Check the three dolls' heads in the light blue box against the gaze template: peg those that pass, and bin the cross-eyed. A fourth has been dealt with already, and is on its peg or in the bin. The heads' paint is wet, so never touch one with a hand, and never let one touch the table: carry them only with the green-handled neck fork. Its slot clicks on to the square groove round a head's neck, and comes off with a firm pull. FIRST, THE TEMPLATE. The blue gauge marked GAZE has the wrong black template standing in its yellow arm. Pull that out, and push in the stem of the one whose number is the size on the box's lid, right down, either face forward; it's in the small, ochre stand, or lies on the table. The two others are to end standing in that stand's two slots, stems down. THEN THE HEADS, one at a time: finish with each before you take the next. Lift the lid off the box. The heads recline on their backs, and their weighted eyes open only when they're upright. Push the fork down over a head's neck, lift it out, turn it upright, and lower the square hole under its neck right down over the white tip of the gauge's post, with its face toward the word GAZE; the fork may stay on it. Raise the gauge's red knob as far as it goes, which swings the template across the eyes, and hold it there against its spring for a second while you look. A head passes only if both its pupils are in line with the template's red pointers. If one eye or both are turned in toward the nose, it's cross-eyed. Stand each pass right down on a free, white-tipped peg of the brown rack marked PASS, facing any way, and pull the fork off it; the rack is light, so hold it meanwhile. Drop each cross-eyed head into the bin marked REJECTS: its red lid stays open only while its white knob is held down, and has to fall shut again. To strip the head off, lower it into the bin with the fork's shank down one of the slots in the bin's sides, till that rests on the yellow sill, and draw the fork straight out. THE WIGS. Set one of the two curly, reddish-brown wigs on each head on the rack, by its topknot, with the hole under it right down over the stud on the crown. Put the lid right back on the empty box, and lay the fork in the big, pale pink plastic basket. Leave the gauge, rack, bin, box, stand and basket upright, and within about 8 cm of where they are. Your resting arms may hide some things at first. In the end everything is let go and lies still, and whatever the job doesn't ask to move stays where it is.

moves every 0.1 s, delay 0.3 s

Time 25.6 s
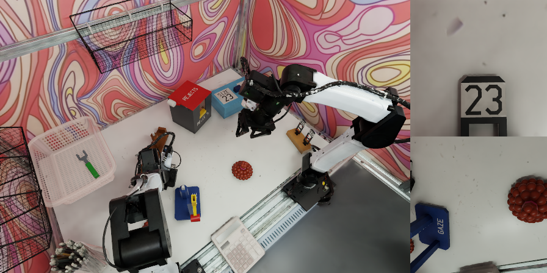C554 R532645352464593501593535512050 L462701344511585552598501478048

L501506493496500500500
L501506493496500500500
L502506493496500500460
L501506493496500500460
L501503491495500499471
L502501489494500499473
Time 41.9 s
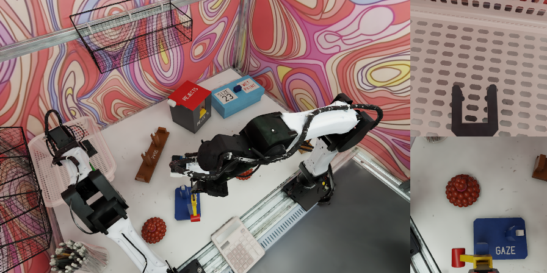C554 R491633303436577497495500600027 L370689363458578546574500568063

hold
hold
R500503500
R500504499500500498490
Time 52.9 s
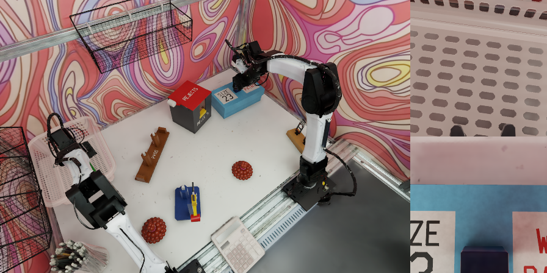C554 R539674447471586543584500554061 L364698367457578546573500568044

R497511504500500500460 L499502500500500500463
R497506504501500501460 L500502500500500500463
R497506503501500501460 L500502500
R497506503501500501465 L500502499
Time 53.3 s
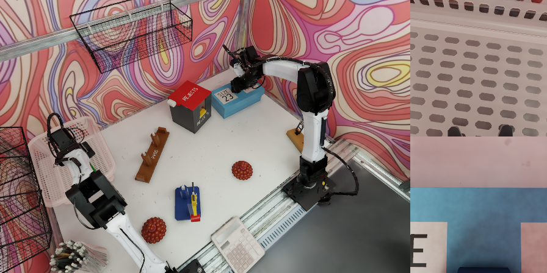C554 R538679448472587542584501554042 L364698367457578546573500568038

R497506503501500500465 L500502499
R497506503501499500465 L500503499
R497506502 L503499496498500499490
R498506502 L505496494498500498490
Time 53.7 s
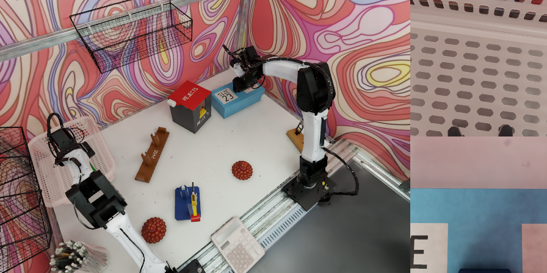C554 R538679449472586542584501554036 L364698367457578546574500568038

R498506502 L508486490497500497490
R498506502 L511476486497500497490
R501503497498500499490 L512466484497500497490
R504500491495500498490 L513456482498500498490
R506488490494500497490 L508450487500499500490
R507476488493500497490 L504449491503499502490
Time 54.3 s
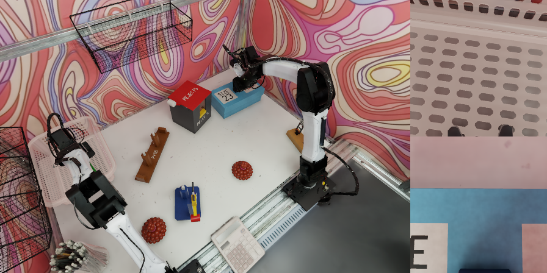C554 R538679449472586542584501554036 L364698366458579545574500568038

R506461488496499498490 L502457493503499503490
R505449488499498500490 L501465494502499502490
R515448477503497501490 L502471494
R525447466505496502490 L501472494
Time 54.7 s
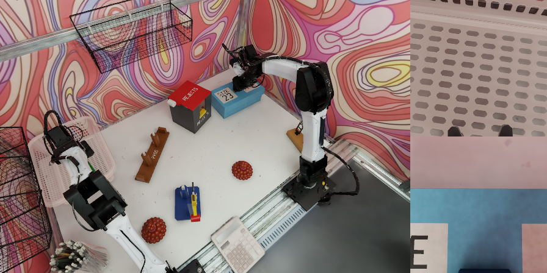C554 R538677449473588540584501554036 L366692364459580544574500568038

R540457448506495502490 L501472494
R551465436506494502490 L501472495
R554482435506494502490 L500472496502499502490
R548493442508493503490 L500476497502499502490
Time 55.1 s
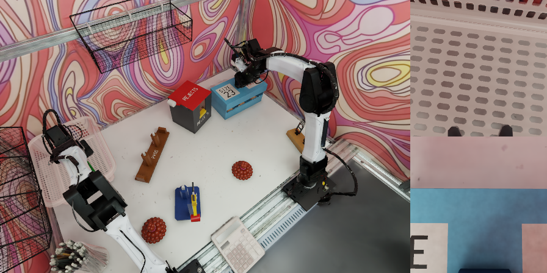C554 R543668443472586542583500556036 L367691364460580544574500568038

R538510456508493503490 L500486498
R532521466508494503490 L500499499
R520529478505496503490 L500508499
R516542478498499501490 L501509499
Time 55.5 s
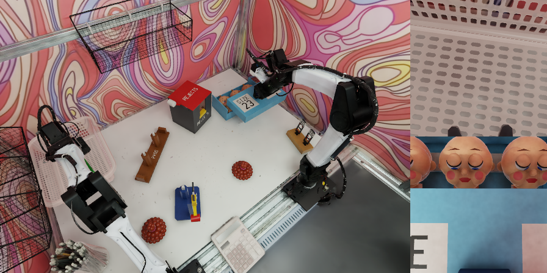C554 R560670425472586543582498557036 L367683363458578546574500568038

R513544474490501498490 L500509500
R513547466482502497490 L500508500
R512541464479502497490 L500508500
R512538462478502497490 L500508500
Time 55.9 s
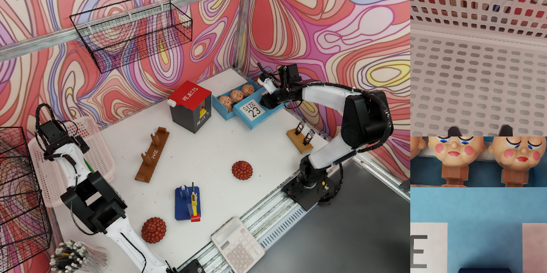C554 R566675423467577555580492560036 L367682363457578546573500568038

R512536461478502497490 L500508500
R512535460478502496490 L500507500
R512535460478502496490 L500507500
R511534461478502496490 L500507500
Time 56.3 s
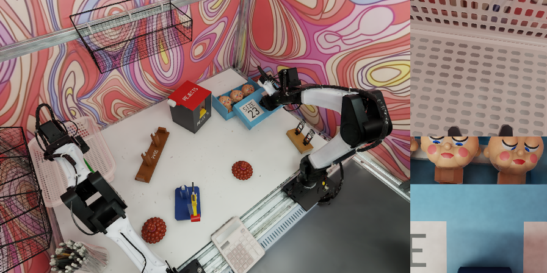C554 R566677424466575557580491559036 L367682363457578546573500568038

R511534461478502496490 L500507500
R511533461478502496490 L500507500
R511532461478502496490 L500506500
R511532462478502496490 L500504501
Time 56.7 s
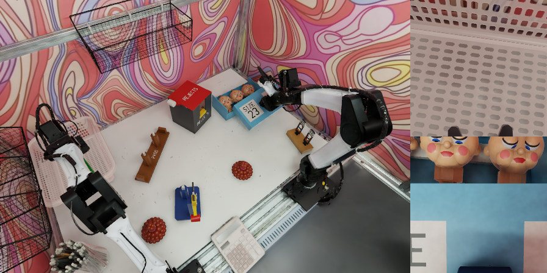C554 R566678424466575557580491559036 L367682363457578546573500568038

R510531462478501496490
R510530462478501496490
R510530463479501496490 L499497501
R510529463479501496490 L499497501
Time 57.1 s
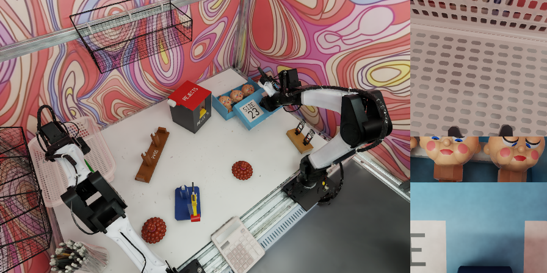C554 R567678424466575557580492559036 L367684363458579545573500568038

R509528464480501496490 L499497501
R509527465480501496490 L499497501
R508526465480501496490 L499498501
R508525466481501496490 L499497501
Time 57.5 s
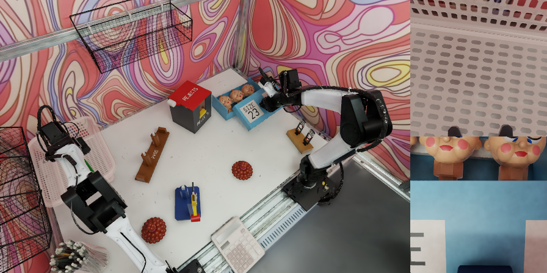C554 R567679423466576556580493559036 L367685363458579545573500568038

R508525467481501496490 L499497501
R508524467482500495490 L499498501
R507523468482500495490 L499498501
R507522469483500496490 L499498501
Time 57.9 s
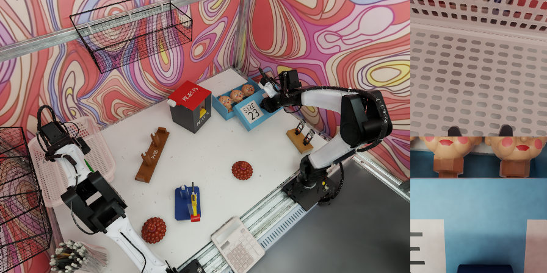C554 R567680422466577555581494558036 L367685363458579545573500568038

R507522470483500496490 L499498501
R507521471484500496490 L499498501
R507521471484500496490 L499498501
R506520472485500496490
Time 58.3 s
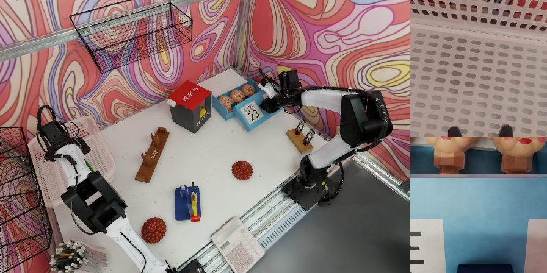C554 R567681422467578553581495558036 L367684363458579545573500568038

R506519473485500496490
R506518474486500496490
R506518475486500496490
R506517475486499496490
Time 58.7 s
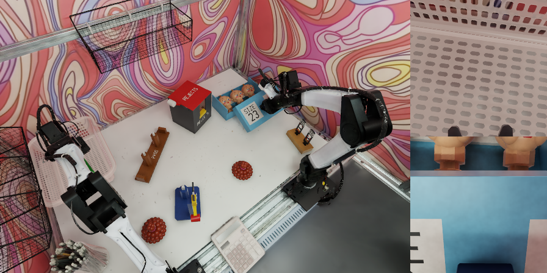C554 R568681421467579552581495558036 L367684363458579545573500568038

R505516477487499496490
R503507486494496495490
R503507486494496495490
R503507487494496495490
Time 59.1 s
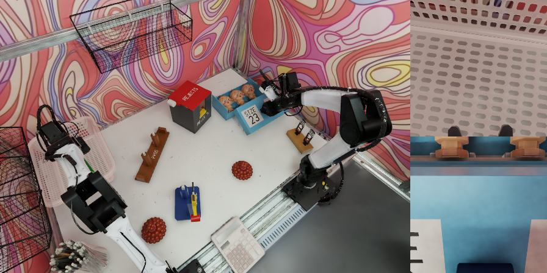C554 R568684418467582547583501556036 L367684363458579545573500568038

R503507487494497495490
R503507487494497495490
R503507487495496495490
R503507487494496495490
R503507487495497495490
R503507487495497495490
R504505486494498495490
R505503486493499496490
R508502482489501493490
R511501478485502490490
R513500476480501485490
R512498478477499482490
R508497483478498481490
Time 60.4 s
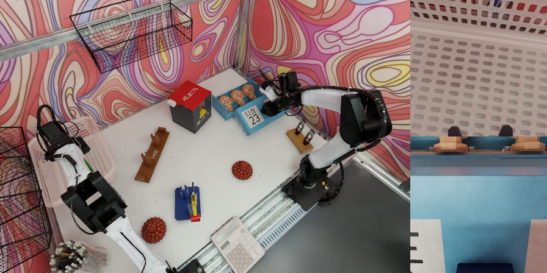C554 R569684416470585544583501555036 L367684363458579545573500568037

R504494490482496483490
R498490501488495486490
R493485514494494489490
R487484524502494494490
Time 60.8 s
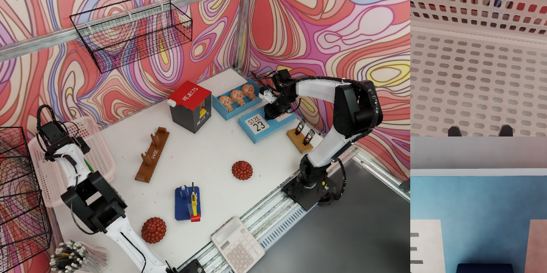C554 R574690406490599513585502552036 L367684363458579545573500568037

R484487528506493498490
R485489527509493500490
R486490526511493501490
R486491526512493502490
